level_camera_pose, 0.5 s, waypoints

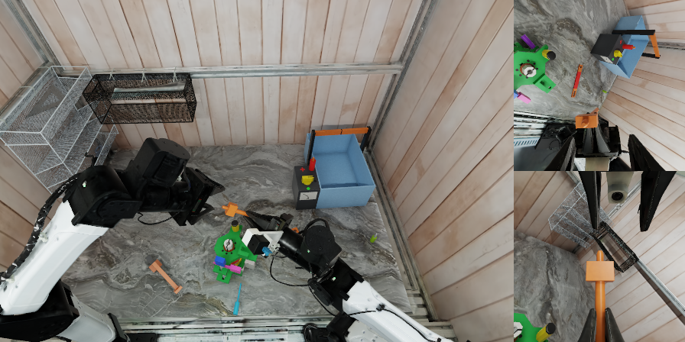R -34 591 340, -81 -6 59, 45 -70 55, 10. L -110 515 346, 53 73 44, 53 -69 50, 49. Camera 903, -2 78 63, 100 3 0
R491648335419494559545430555010 L473629336553573544553431550049

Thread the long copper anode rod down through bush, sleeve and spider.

R488642339422483561553431550000 L473629336553572545553431550050
